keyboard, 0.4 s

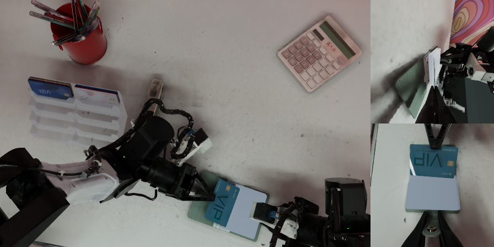R 159 800 -7, -60 78 18, 31 2 95, 21. L 37 778 39, 84 39 -38, 38 -92 -12, 0. Camera 817, -1 97 24, 100 1 0

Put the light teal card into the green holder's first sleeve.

R> x21 L> f1 w2 x1
